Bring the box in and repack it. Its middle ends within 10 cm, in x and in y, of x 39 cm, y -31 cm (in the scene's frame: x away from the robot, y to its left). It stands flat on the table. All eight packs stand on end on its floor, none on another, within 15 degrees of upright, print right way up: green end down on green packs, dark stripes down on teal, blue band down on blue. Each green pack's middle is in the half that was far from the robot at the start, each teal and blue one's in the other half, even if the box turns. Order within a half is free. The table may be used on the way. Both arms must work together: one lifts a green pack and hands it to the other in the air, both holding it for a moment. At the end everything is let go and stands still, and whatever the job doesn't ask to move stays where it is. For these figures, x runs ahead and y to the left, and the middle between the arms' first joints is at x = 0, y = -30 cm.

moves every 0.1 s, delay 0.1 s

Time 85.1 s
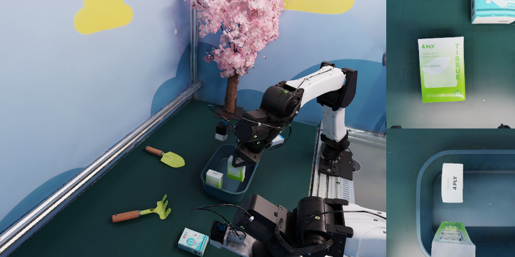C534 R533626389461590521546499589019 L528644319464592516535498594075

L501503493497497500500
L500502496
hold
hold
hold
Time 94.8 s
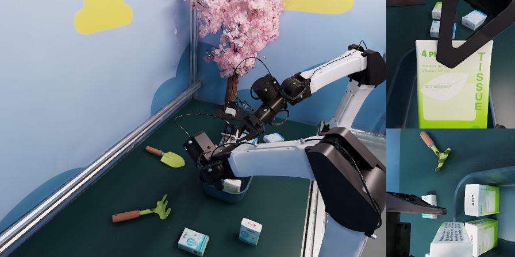C534 R535619405431562463531572562019 L531625393538545580591494460069

R490514511531502483500 L486495456490476497507
R491518515537503479500 L488511457485468494507
R492521517541503477500 L485523457480462492500
R495522520542503475500 L479525458479458492500
R498520521539503477500 L476524458479456494500
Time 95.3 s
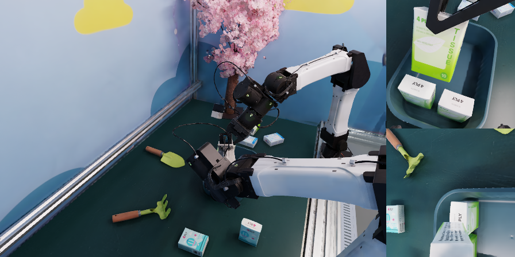C534 R525622403443581487540541582019 L527625377515556581599485491075

R501517522536503479500 L475525456479455494500
R507513521528503483500 L475525454479454494500
R509508519521502487500 L475526452479454494500
R512504518515502490500 L478527450479453493500
R510501515510502494500 L480527448478453494500
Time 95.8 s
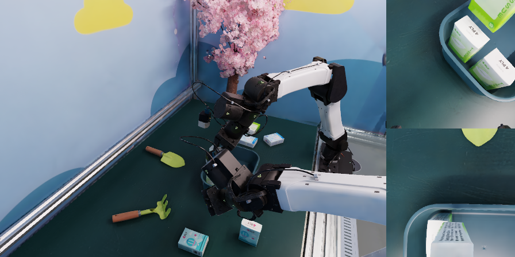C534 R519627404457589513545508589019 L520633363483575564588482544075

R510500513508502495500 L482526448478454494500
R509501511507501496500 L484526448478455494500
R508501510506501496500 L486523452480459495500
R508501509506501496500 L487521457482463496500
R508501509506501496500 L489514468486473498500
